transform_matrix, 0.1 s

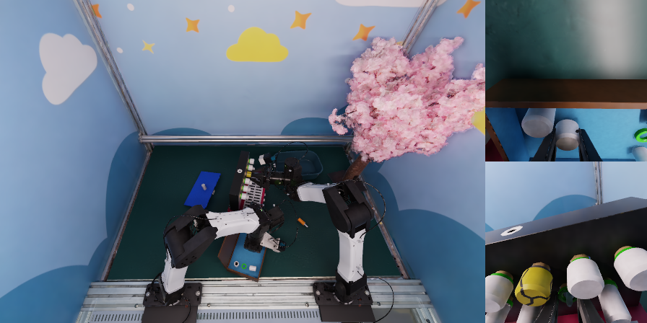R 416 22 168, 21 97 -10, 94 -23 -23, 20. L 170 6 27, 1 0 -100, -95 30 -1, 23. Camera -131 65 903, 65 -1 -76, -1 -100 1
right matrix: 0.251 0.945 0.210 0.416 0.048 -0.229 0.972 0.022 0.967 -0.234 -0.102 0.168; gripper: 0.020
left matrix: -0.303 -0.953 0.008 0.170 -0.953 0.303 0.001 0.006 -0.004 -0.007 -1.000 0.027; gripper: 0.023

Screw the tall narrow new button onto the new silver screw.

right matrix: 0.250 0.945 0.211 0.416 0.047 -0.230 0.972 0.022 0.967 -0.233 -0.102 0.168; gripper: 0.014
left matrix: -0.271 -0.962 0.000 0.155 -0.962 0.271 0.001 0.007 -0.001 0.000 -1.000 0.032; gripper: 0.000
